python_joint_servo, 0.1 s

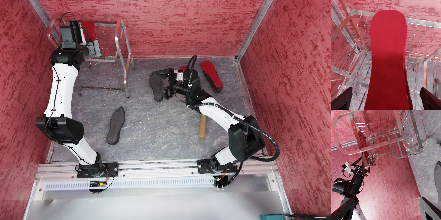R joints 28 86 57 17 -33 97, 359 -11 272, 47 86 -18, -29 -4 -96, 94. L joints -3 101 115 -49 -9 -6, 495 317 354, 80 14 -58, 16 -99 -1, 95. Camera -148 -24 955, 46 -2 -89, -4 -100 1
right.servo_j([0.489, 1.500, 0.986, 0.303, -0.581, 1.701])
right.gripper.move(0.094)
left.servo_j([-0.045, 1.771, 2.004, -0.854, -0.159, -0.103])
left.gripper.move(0.095)

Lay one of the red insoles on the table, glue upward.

right.servo_j([0.490, 1.507, 0.994, 0.346, -0.574, 1.736])
right.gripper.move(0.095)
left.servo_j([-0.042, 1.761, 2.003, -0.853, -0.151, -0.102])
